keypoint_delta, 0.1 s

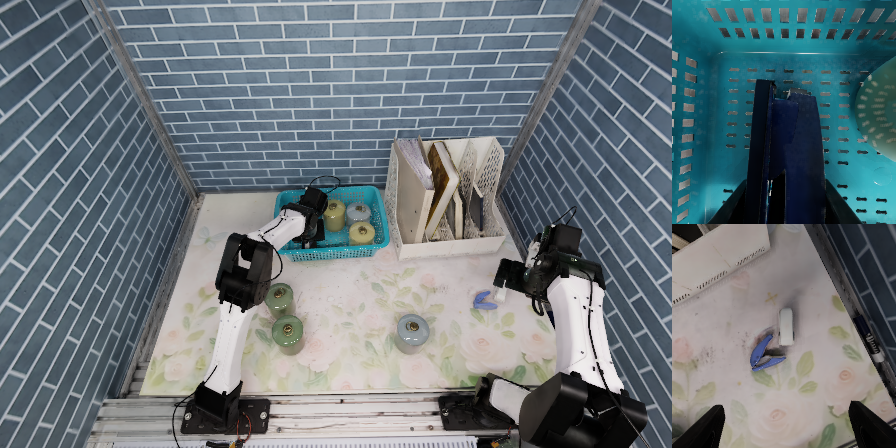R 439 710 375, 17 91 37, 91 0 -41, 90. L -108 854 646, -6 89 44, 99 1 10, 45. Camera 883, -1 78 63, 100 2 0

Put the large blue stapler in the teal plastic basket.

R500500500 L497503504484495506517496509
